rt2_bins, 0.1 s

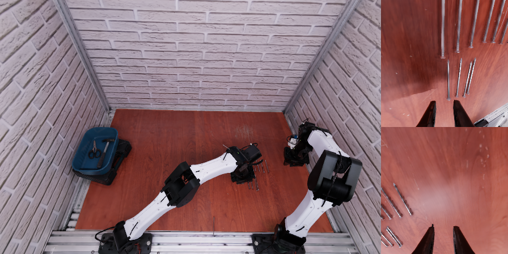R 327 -432 76, -1 1 -100, -27 -96 0, 22. L 254 -216 38, -4 -41 -91, 2 -91 41, 21. Camera -106 74 887, 63 -2 -78, 0 -100 3

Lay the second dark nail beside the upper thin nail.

0 128 128 128 128 128 128 192 128 128 128 128 127 128 192
